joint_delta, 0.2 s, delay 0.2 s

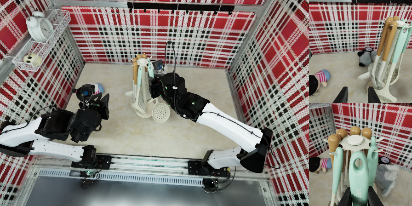R joints 58 73 73 -16 25 4, 279 -2 373, 82 51 -25, 53 -85 3, 19. L joints -85 42 63 -58 -73 -36, 174 188 366, 97 -15 -17, -16 -99 0, 30. Camera -196 -35 885, 56 3 -83, 6 -100 1

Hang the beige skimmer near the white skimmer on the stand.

R495527521492503499481 L500500500500500500501
